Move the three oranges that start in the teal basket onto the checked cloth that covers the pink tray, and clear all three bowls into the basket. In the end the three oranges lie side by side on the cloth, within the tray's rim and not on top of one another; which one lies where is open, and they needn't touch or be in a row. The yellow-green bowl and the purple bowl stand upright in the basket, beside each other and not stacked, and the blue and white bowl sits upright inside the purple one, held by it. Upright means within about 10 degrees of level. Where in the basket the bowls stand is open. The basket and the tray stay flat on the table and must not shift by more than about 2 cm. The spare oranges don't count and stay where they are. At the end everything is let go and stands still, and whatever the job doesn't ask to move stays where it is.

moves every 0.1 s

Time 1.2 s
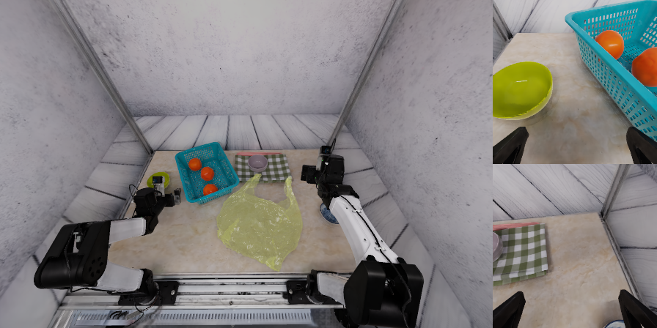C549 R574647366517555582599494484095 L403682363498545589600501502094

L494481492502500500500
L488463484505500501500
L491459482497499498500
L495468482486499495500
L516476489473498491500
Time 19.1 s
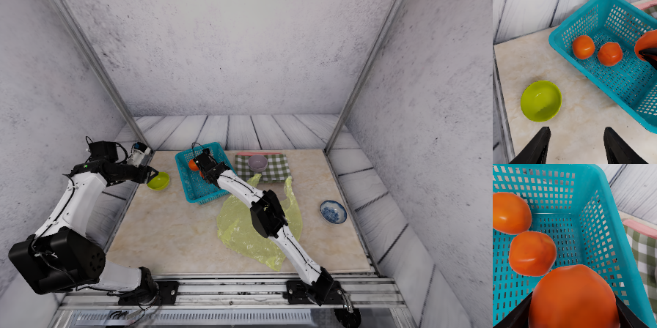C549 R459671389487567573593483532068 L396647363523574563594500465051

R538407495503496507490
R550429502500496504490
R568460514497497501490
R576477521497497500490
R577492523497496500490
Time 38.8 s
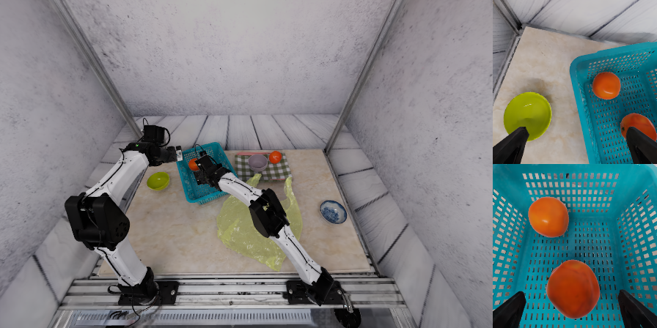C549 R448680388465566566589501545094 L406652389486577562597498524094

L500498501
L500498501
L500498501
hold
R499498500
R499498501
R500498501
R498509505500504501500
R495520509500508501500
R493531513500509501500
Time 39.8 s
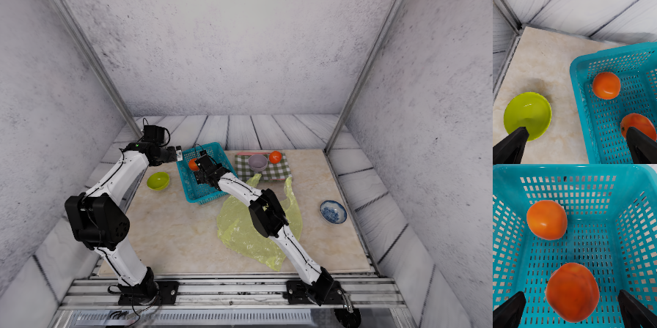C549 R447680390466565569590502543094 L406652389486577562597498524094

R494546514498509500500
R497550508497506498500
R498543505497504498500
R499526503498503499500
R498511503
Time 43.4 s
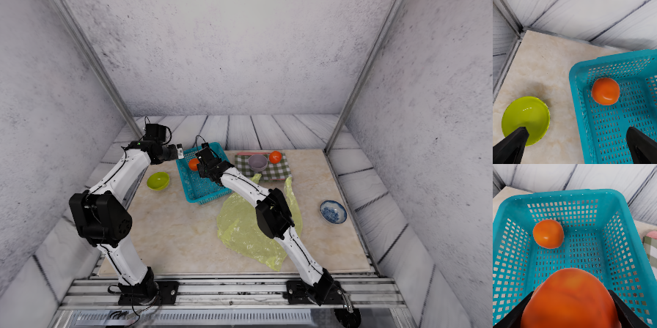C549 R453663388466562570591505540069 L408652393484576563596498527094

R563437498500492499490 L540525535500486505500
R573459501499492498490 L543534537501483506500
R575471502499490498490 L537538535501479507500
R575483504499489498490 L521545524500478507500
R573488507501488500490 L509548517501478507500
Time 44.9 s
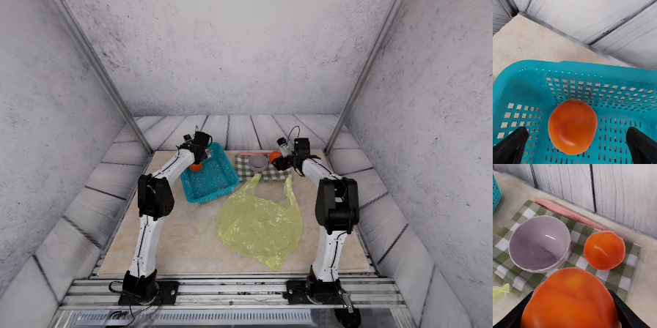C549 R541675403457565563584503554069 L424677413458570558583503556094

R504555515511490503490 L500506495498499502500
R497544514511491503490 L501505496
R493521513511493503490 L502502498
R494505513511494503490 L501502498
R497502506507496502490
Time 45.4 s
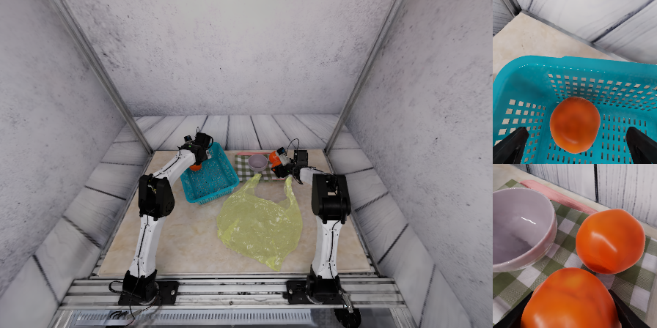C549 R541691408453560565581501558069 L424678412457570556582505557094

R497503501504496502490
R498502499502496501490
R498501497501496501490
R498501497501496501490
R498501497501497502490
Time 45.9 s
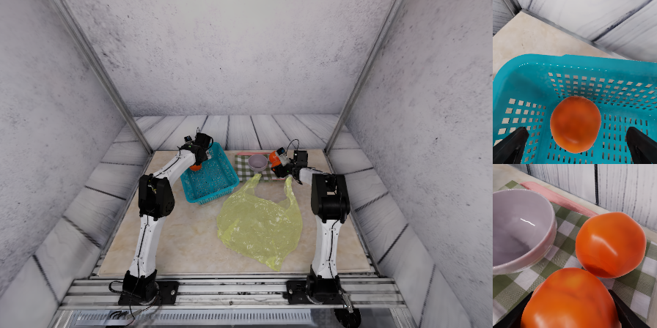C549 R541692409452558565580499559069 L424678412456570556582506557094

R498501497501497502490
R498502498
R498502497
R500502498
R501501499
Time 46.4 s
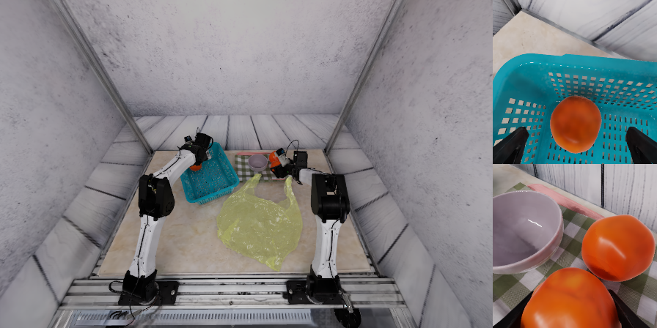C549 R540692408449557565579500562069 L424679412456571556582506557094

R502501499
R502501499
R502501499
hold
hold
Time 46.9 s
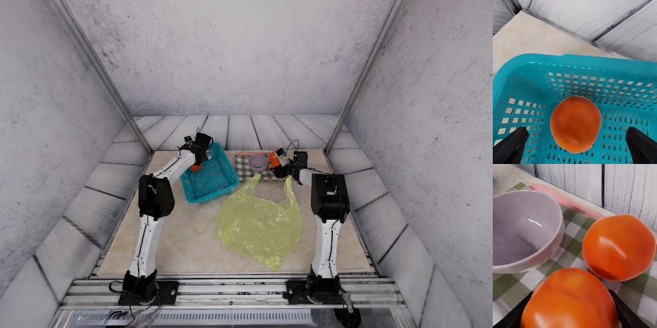C549 R540692408449557565579500562069 L424679412456571556582506557094

R502500500499501500526
R501500500499501500526
R501500500499501500520
hold
hold
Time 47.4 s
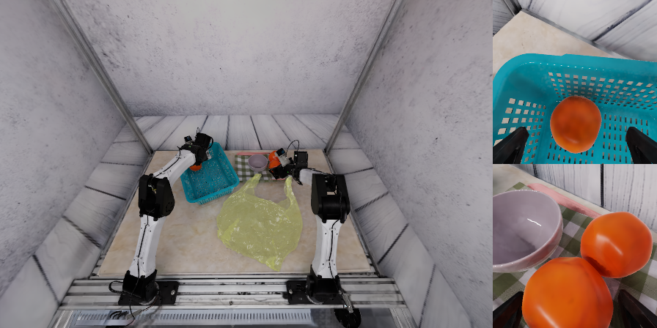C549 R540692408449557565579500562094 L424679412456571556582506557094

hold
R503478496501500499500 L499513503496500497500
R507455493503500499500 L496526505493500495500
R501442491500503496500 L495540508492500494500
R495431492497506493500 L491550508492500494500
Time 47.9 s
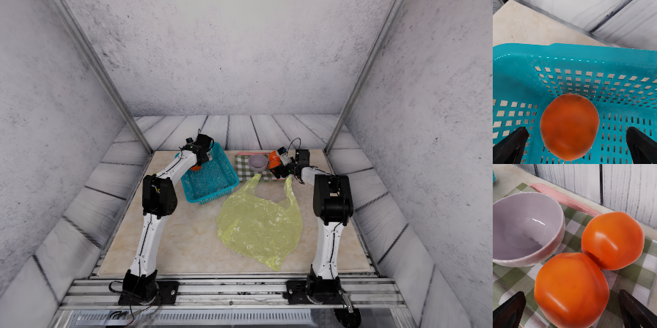C549 R541686405451560563580502560094 L425686413459575553583506556094

R476430497495508490500 L490543506494500495500
R459435502493510489500 L492530507497500496500
R437454499490512488500 L497512508501500497500
R429471496487515488500 L500504508502500498500
R431494493486517487500 L500501507
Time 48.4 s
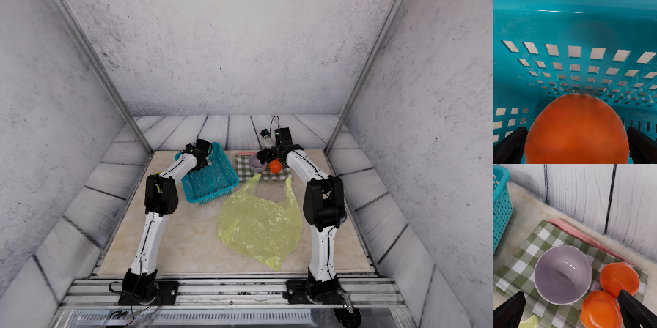C549 R518661408464567564584493554094 L422695413461578548583507556094

R438518492484519486500 L500501507
R461538490484520486500 L500501507
R479541491486519486500 L500500506
R498527493491515490500 L499500504
R509509498496511493500 L499500502
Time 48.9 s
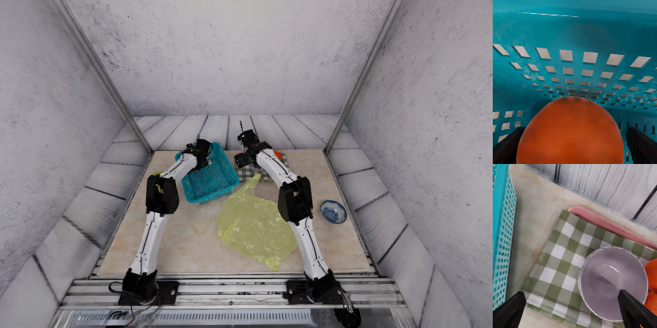C549 R499673405483581556589489544094 L423696414461578549583506556094

R511497500499508496500 L499500502
R507491503502505498500
R504492504502504499500
R503497503502503499500
R502496503
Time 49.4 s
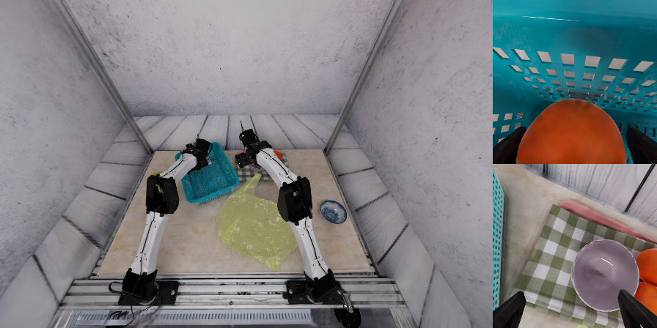C549 R501672404488582556591487539094 L422696414461578549583506556094

R500497503
R499498502
R498498502
R498499501
R498499501
R498499501
R499499501
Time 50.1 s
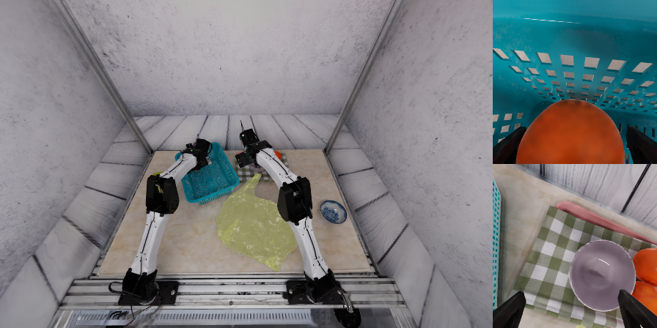C549 R502672405489581557592486538094 L422696415461578549583506556094

hold
hold
hold
hold
hold
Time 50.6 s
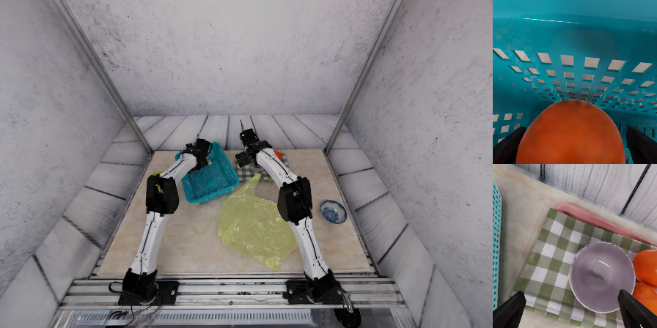C549 R501671405488581558592486538094 L422696415461578549583506556094

R500514503499499500460 L500500500500500500460
R500527507499499500460 L500500500500500500460
R500542510499499500460 L500500500500500500474
R501554513498499500479 L500500500500500500487
R502550512498499500487 L500499500500500500487
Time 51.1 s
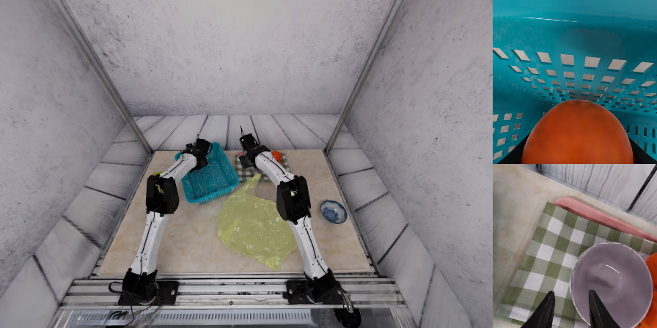C549 R501682408489581557592486537035 L422696415461578549583506556064

R502537511 L500499500501500500487
R501518507
R500505505
R499502503
R500503501
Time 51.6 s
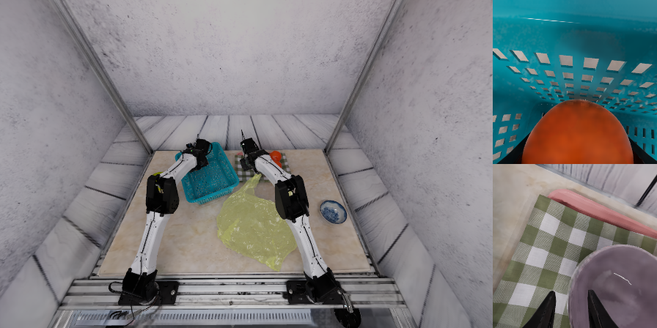C549 R502688410489581558592487537034 L423696415462578550583505556064

R501504500 L499500498
R501505499 L499499498
R501505499 L499497498
R502504499 L499496498
R501503499 L499496498
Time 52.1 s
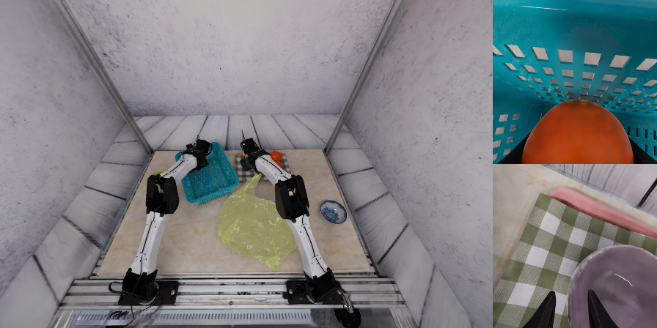C549 R502689410488581557592487538034 L423697415462578550583505556064

R500502500 L499496498
L499497498
L500497498
L499497498
L500497498
L500497499
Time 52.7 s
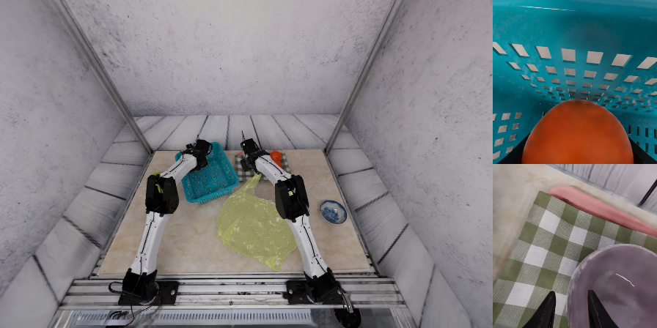C549 R502689410488581557591487538034 L422697415461578549583505556064

L500498499
L500498500
L500498501
L500498501
L500498501
L500498501
L500498501
L500498501
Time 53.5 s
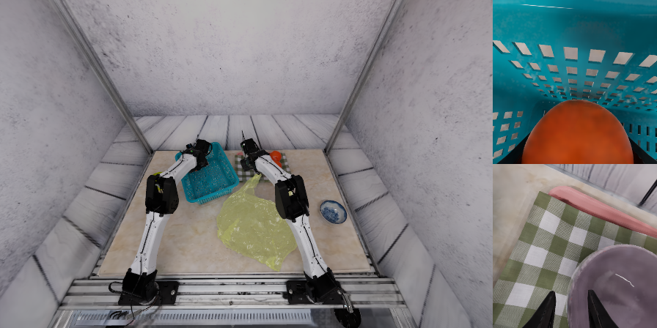C549 R502689410488581557591487538034 L422696414461578549583506556064

L500498501
L500498501
hold
R500500499500500500466
R500500500500500500466
R500500500500500500485
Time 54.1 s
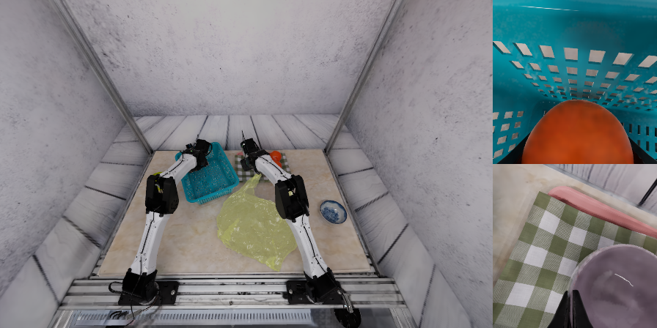C549 R502689410488581557591487538005 L422696414461578549583506556064

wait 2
R500500500500500500495
R499481499502498500495 L503473499502502499490
R498462498503496500495 L506446498505503498490
R487437497508490499495 L513421492506510494490
R477413498515483498495 L520405488506517491490
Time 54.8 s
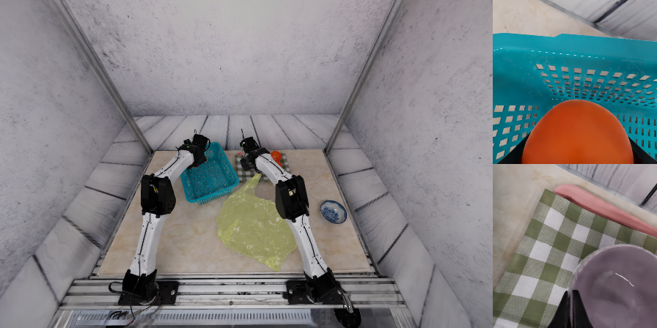C549 R501686409486583555589486543005 L423682413465578553584501554064

R466395492520481499495 L519409477504525489490
R456381482522479499496 L515425468501530488490
R449382469521481501495 L502456458496534488490
R446390461520483501495 L492474457494537488490
R445414452516486501495 L484489455494539487490
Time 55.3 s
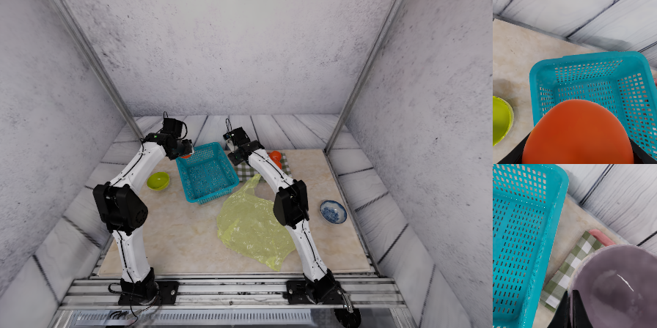C549 R483660399474575561577478560005 L420652397496580560596486525064

R445436449513488500495 L483493456495541485490
R443458450509490500495 L486495455497541485490
R442473452507492501495 L488494457498541484490
R447489462505494502495 L496494462499536485490
R451500473504495503495 L501493467500532487490
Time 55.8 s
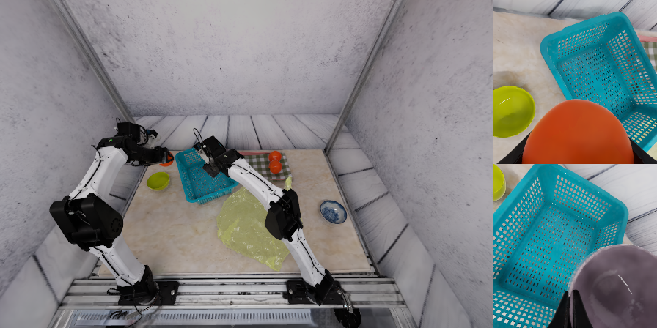C549 R457655377463574557563475573005 L405648380529581551595471492064

R464520490500497503495 L510495479501524490490
R472538502498498503495 L515493490502517492490
R488552516494499503495 L516492498504512495490
R496555523492499503495 L513493502504508496490
R498547526494499504496 L510495504503506496490
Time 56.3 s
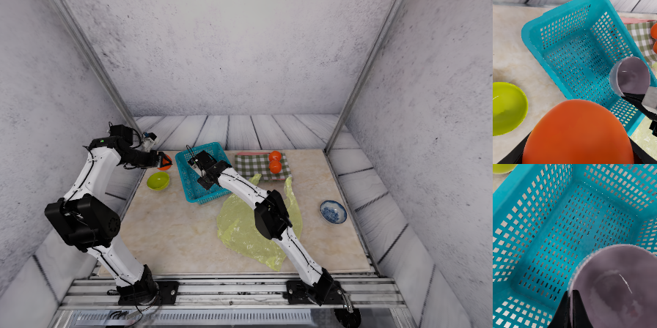C549 R450679374464582544558483579005 L407648375540580546592466479064

R496539527496500505495 L509495504503505496490
R491517521501500506495 L508496504503504497490
R485498516505499507495 L505500504501503498490
R489493510504499505495 L503502504
R492493508504499504495 L500503504
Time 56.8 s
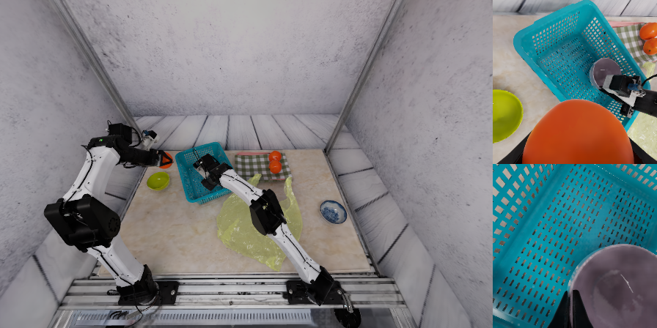C549 R449690380463583542559486579005 L408645376544577547590465474064

R494493506503499504495 L500506503
R495493504503500503495 L499509502
R495493504503500503495 L499508501
R496493505503500503495 L499505501
R496493505503500503495 L499503500
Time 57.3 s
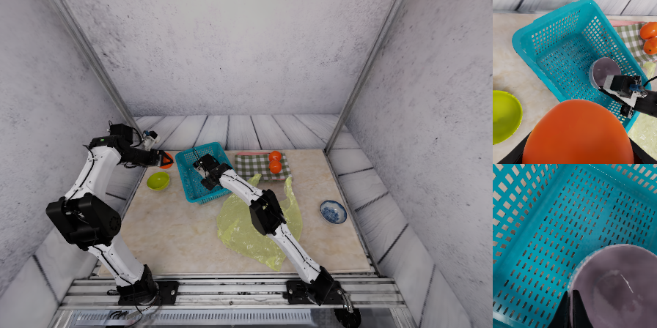C549 R449690380462582542559487580005 L408646376544577546590464474064

R497493504503500502495
R498493503
R499494502
R500494501
R500494501
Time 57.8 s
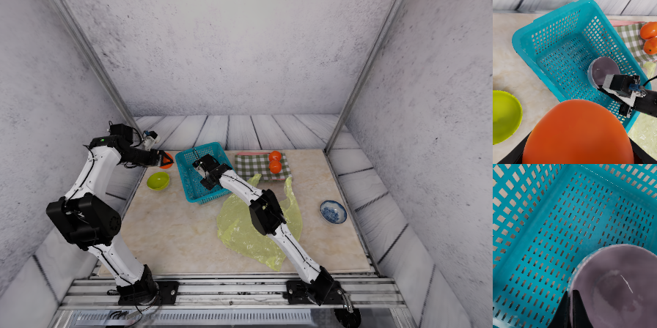C549 R448690381461581543559487580005 L408646376544577546590464474064

R500494500
R501494500
R501494500
R501494500
R501494500
R501495499
R501495499
R501495499
R501495500
R501495500
R500495500
R500495500
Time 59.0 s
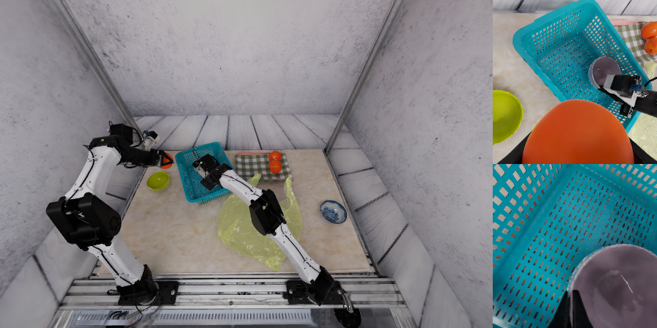C549 R448689381461582543559486580005 L408646376544577546590464474064

R499495501
R499497501
R499498501
hold
hold
R499499501500500501519
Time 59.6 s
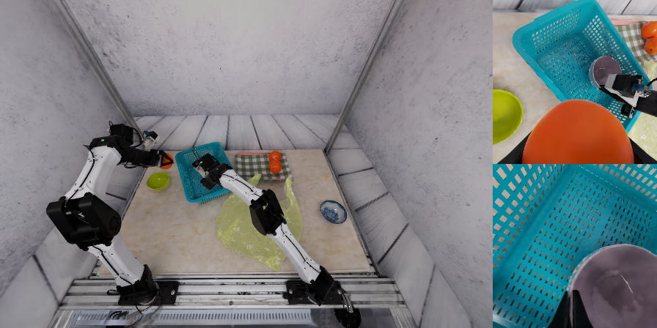C549 R448689381461581543559486580006 L408647376544577546590464474064

R499499501500500501519
R499499501500500501516
R500503500
R501508499
R502511498
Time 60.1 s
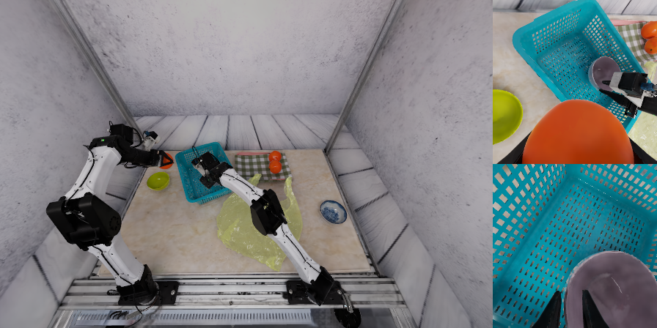C549 R447685382459580545559486579023 L408647376544577546590464474064

R504470494501500502500
R505429490505500505500
R515414490507499513500 L514503503498500497490
R523412493508497521500 L528507506496501494490
R534444498508495527500 L550513512493502488490
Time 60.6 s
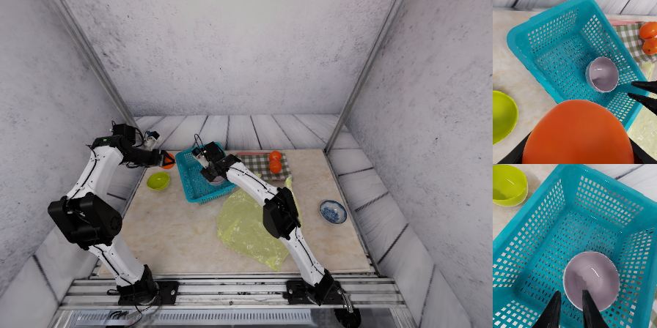C549 R453660378449571550560488579023 L412647377546577544589462475064

R538475508510494531500 L567518516490503484490
R538504510511493533500 L578520520488503480490
R533512507513492535500 L581517521488502478490
R526499503517491537500 L582510523489502476490
R524479501521491539500 L582504524490501476490
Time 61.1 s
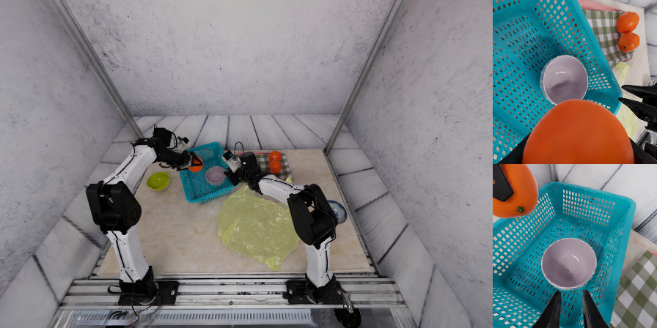C549 R475667379429546553561502579023 L442660383563573527577440480064

R518462500522491536500 L577501523491501477490
R514456498521492532500 L571500519491501478490
R504462496516493522500 L556497514493501481490
R498474493510494514500 L544494512495500484490
R496486493505495508500 L527489509498500489490
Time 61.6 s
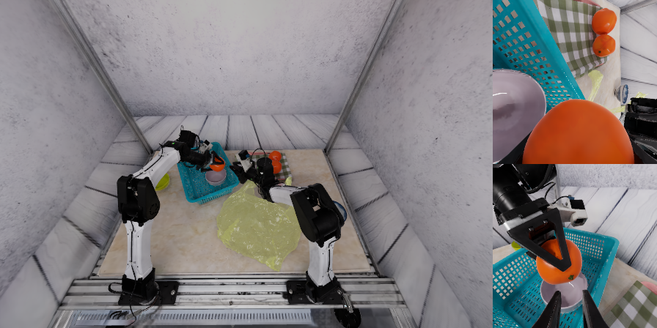C549 R481657381418513556557503582023 L465665387576563518565425487064

R497498494501496504500 L515486508501500492490
R498504494499497502500 L507486507502500494490
R499508495498498501500 L505489505502501495490
R499509496497499501500 L504490504502501496490
R499507498 L504491503502501497490
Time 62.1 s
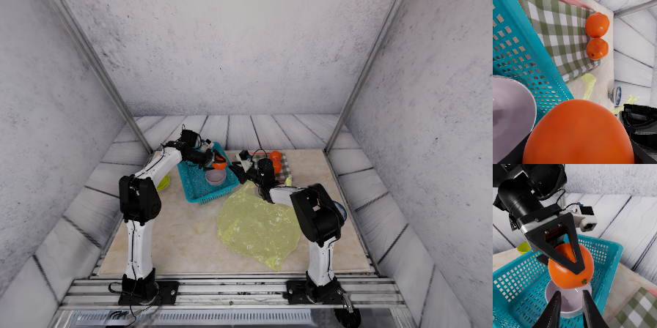C549 R480655380416509554554504584023 L467664388579559518561422489064

R499505499 L503492503502501497490
R500505500 L502496502
R500505500 L501499501
R500505500
R500504500
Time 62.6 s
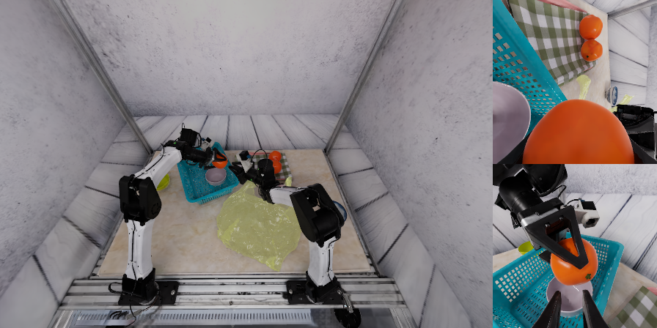C549 R480656379416509553554505584023 L468661389581556518559420487064

R500503501
R500504501
R500503501
R500503501
R500503501
R500503501
R500503501
R500503501
R500503501
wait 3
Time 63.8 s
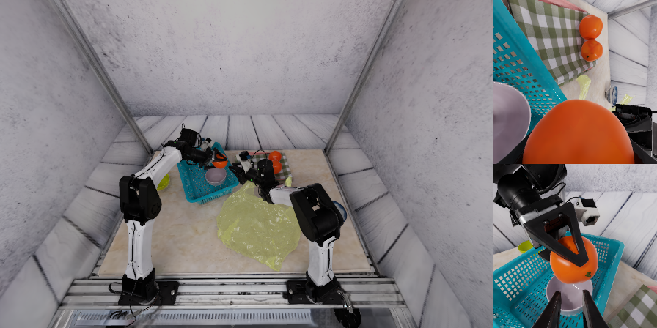C549 R480657379416510553554505584023 L468662389581556518559420487064

hold
R500499500500500500540
R500499500500500500540
R500499500500500500540
R500499500500500500532
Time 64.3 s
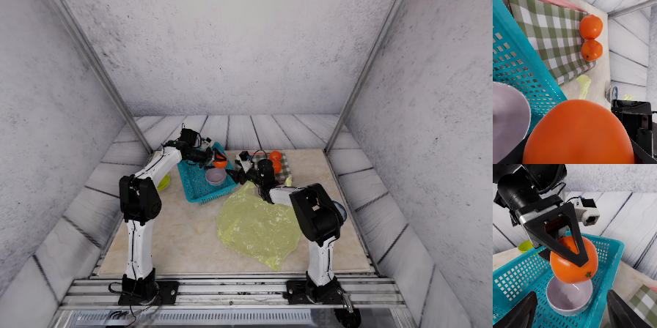C549 R480657379416510553554505584071 L468662389581556518559420487063

R500499500500500500523
R500500500500500500508
hold
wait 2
R487501509
R474502517
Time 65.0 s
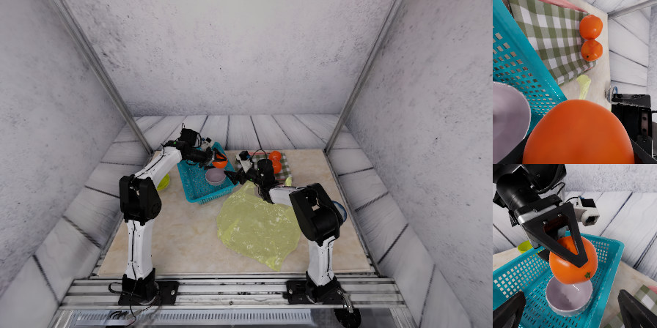C549 R479657381416509553554505584094 L468662389581556518559420487063

R461502527
R453503528
R461504523
R472504518
R488504511
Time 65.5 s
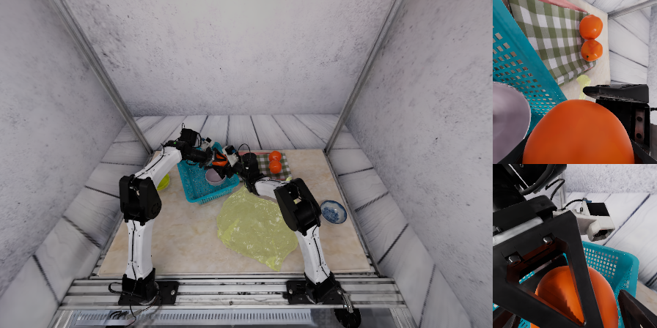C549 R464658390415509552553504585094 L468662389581556518559420487063

R495502507
R498501503
R498500502
R497499502
R497499502
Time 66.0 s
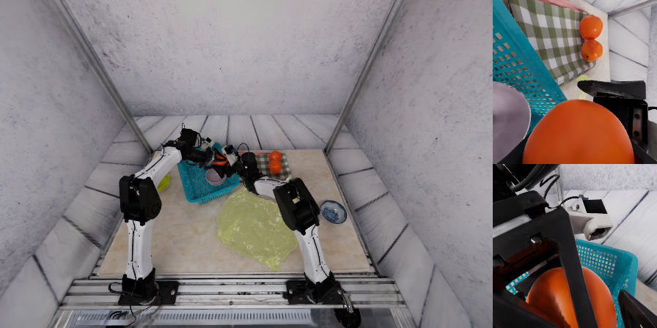C549 R464658391416510553554505584094 L468662389581556518559420487063

R497499501
R498499500
R498499499
hold
hold
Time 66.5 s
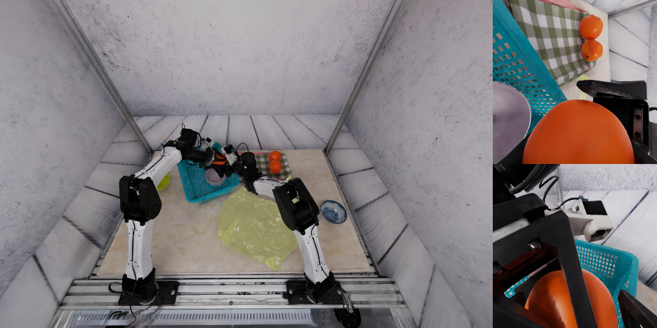C549 R463658391416510553554505584094 L468662389580557518559420487063

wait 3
R500502500
R500505500
R500505500
R500504500
hold
hold
